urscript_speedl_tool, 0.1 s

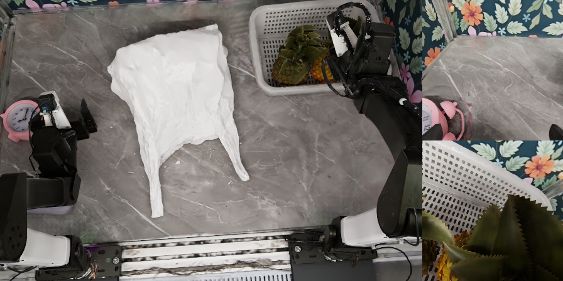R 315 728 482, 5 60 80, 86 -43 28, 26. L -376 795 351, -24 29 93, 97 5 23, 95. Camera 894, -1 95 31, 100 1 0

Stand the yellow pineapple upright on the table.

speedl(in_tool([0.049, 0.041, -0.065, 0.08, 0.05, -0.04]), a=5) # right
rq_move(255) # right
speedl(in_tool([0.000, 0.000, 0.000, 0.00, 0.00, 0.00]), a=5) # left
rq_move(0) # left
